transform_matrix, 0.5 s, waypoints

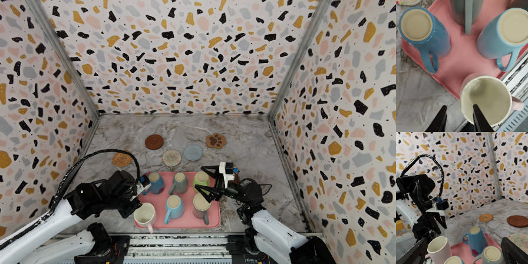R 181 -88 249, 32 93 20, 93 -26 -26, 91. L 125 166 146, 28 -30 -91, -73 -68 0, 32. Camera -137 -56 886, 65 -2 -76, -1 -100 2
right matrix: 0.190 0.930 0.315 0.181 -0.268 -0.260 0.928 -0.088 0.944 -0.261 0.200 0.249; gripper: 0.091
left matrix: 0.618 -0.735 0.280 0.125 -0.670 -0.679 -0.302 0.166 0.412 -0.001 -0.911 0.146; gripper: 0.032

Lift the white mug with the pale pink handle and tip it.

right gripper: 0.092
left matrix: 0.620 -0.735 0.274 0.123 -0.671 -0.678 -0.302 0.166 0.408 0.003 -0.913 0.080; gripper: 0.033
